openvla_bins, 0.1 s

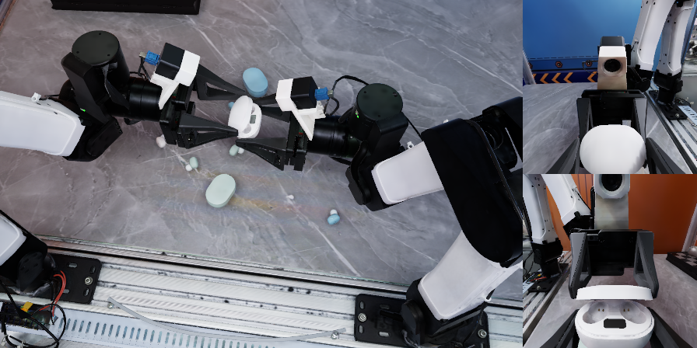R -18 -74 641, -99 -14 7, 16 -91 39, 59. L -42 -89 617, 99 14 -4, -15 90 -40, 58. Camera 701, 0 -42 -91

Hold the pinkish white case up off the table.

128 128 128 128 128 128 127 128 128 128 128 128 128 147
